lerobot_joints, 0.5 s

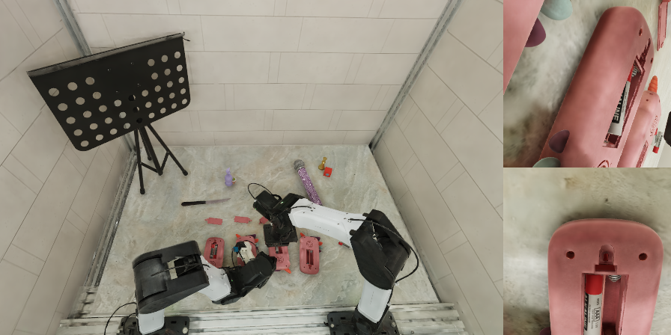R joints 44 106 73 -56 0 40, 243 -69 62, 2 0 -100, 8 -100 0, 0. L joints -69 106 32 38 -19 -103, 194 -54 32, 57 -60 -56, 40 -40 83, 0. Camera -106 53 902, 63 -4 -78, -3 -100 3
{"right_j1.pos": 44.0, "right_j2.pos": 106.4, "right_j3.pos": 73.2, "right_j4.pos": -55.5, "right_j5.pos": 0.0, "right_j6.pos": 40.3, "right_grip.pos": 0, "left_j1.pos": -68.5, "left_j2.pos": 106.3, "left_j3.pos": 31.9, "left_j4.pos": 38.3, "left_j5.pos": -19.2, "left_j6.pos": -102.9, "left_grip.pos": 0}

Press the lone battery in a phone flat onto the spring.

{"right_j1.pos": 44.3, "right_j2.pos": 107.3, "right_j3.pos": 70.4, "right_j4.pos": -53.0, "right_j5.pos": -0.8, "right_j6.pos": 40.5, "right_grip.pos": 0, "left_j1.pos": -68.5, "left_j2.pos": 106.0, "left_j3.pos": 32.2, "left_j4.pos": 36.3, "left_j5.pos": -18.9, "left_j6.pos": -103.0, "left_grip.pos": 0}
